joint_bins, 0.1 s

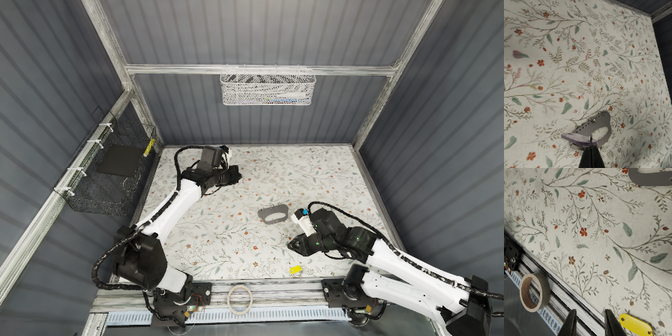R joints 47 49 34 -37 -18 33, 125 -90 130, 17 64 -75, 40 -74 -55, 21. L joints -21 86 72 -31 21 -28, 370 101 220, 50 -57 -66, -20 -81 55, 2. Camera -119 67 876, 63 -2 -78, -3 -100 1

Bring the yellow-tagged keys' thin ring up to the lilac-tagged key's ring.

140 130 129 120 138 129 59 128 137 140 113 122 135 0
